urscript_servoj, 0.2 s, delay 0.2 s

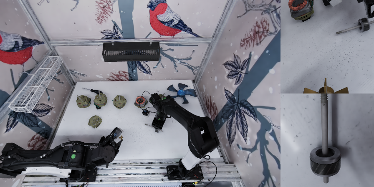R joints 26 94 69 -63 0 -38, 266 -174 100, 3 2 -100, 90 -44 1, 67. L joints -86 54 47 -41 -41 -26, 126 61 217, 69 -44 -57, -63 -76 -17, 32. Camera -121 -56 880, 64 0 -77, -2 -100 -1
servoj([0.4549, 1.6344, 1.2127, -1.1001, 0.0052, -0.6641]) # right
rq_move(72) # right
servoj([-1.5060, 0.9511, 0.8149, -0.7222, -0.7164, -0.4570]) # left
rq_move(168) # left

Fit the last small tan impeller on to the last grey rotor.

servoj([0.4533, 1.6355, 1.2142, -1.1358, 0.0123, -0.6745]) # right
rq_move(74) # right
servoj([-1.5046, 0.9502, 0.8190, -0.7176, -0.7120, -0.4544]) # left
rq_move(196) # left
